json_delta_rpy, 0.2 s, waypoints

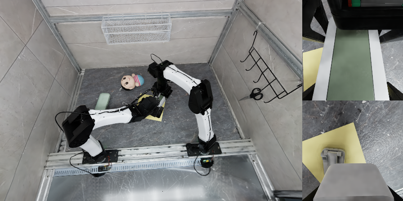R 330 -81 123, -1 -1 -100, -58 -82 2, 75. L 261 -33 120, 62 -42 -66, -56 -83 -1, 91. Camera -184 19 871, 54 -3 -84, -7 -100 0

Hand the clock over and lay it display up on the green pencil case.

{"right": {"position": {"x": -0.1, "y": -0.1, "z": 0.0}, "grip": 0.36}, "left": {"position": {"x": 1.8, "y": -3.0, "z": 2.1}, "rotation": {"roll": -0.9, "pitch": -0.2, "yaw": -0.5}}}
